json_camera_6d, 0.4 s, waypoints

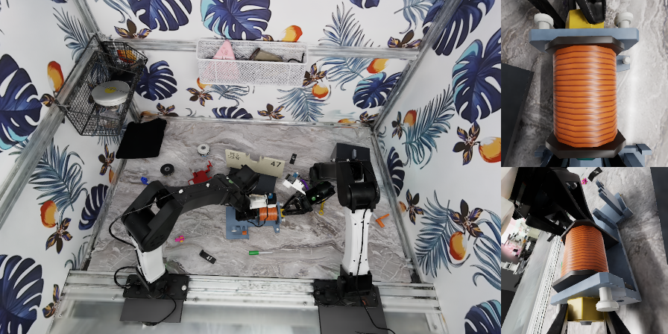R 127 164 963, -88 47 -1, -5 -7 100, 31. L 13 170 952, 42 50 76, 6 82 -57, 26. Camera 936, 2 -56 -83
{"right": {"position": [0.127, 0.164, 0.963], "rotation": [-0.471, -0.878, -0.086, -0.052, -0.070, 0.996], "gripper": 0.031}, "left": {"position": [0.013, 0.170, 0.952], "rotation": [0.907, -0.282, -0.312, 0.059, 0.819, -0.570], "gripper": 0.026}}

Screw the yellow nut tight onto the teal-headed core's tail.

{"right": {"position": [0.128, 0.165, 0.962], "rotation": [-0.474, -0.876, -0.086, -0.048, -0.072, 0.996], "gripper": 0.045}, "left": {"position": [0.012, 0.167, 0.954], "rotation": [0.906, -0.285, -0.314, 0.066, 0.826, -0.560], "gripper": 0.012}}
